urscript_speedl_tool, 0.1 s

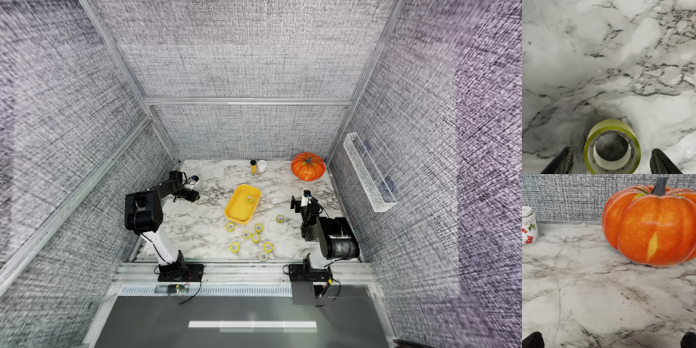R 237 780 486, -1 24 97, 100 -3 2, 93. L -418 849 536, 18 92 35, 91 -2 -42, 57. Camera 878, 0 76 65, 100 0 0

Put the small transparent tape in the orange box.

speedl(in_tool([0.000, 0.000, 0.000, 0.00, 0.00, 0.00]), a=5) # right
rq_move(2) # right
speedl(in_tool([-0.008, -0.003, 0.009, 0.01, 0.02, 0.01]), a=5) # left
rq_move(101) # left
